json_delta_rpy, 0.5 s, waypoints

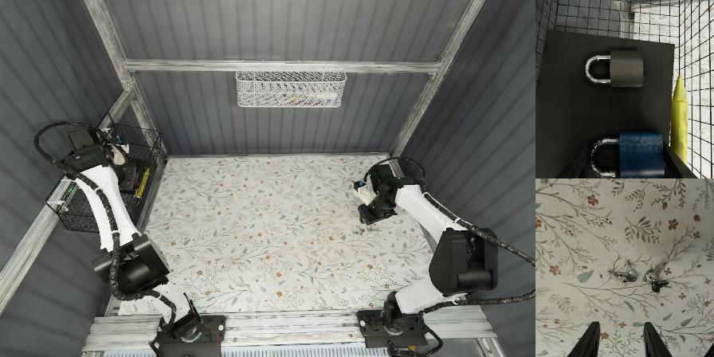R 309 -290 119, 19 -1 -98, 32 -94 7, 39. L 350 506 304, 51 21 -83, 6 -98 -21, 62. Camera -151 86 890, 65 -2 -76, -3 -100 1

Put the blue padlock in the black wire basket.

{"right": {"position": {"x": 0.0, "y": 0.0, "z": 0.2}}, "left": {"position": {"x": 13.0, "y": 7.4, "z": 25.0}, "rotation": {"roll": 2.1, "pitch": -5.6, "yaw": -0.6}, "grip": 0.77}}
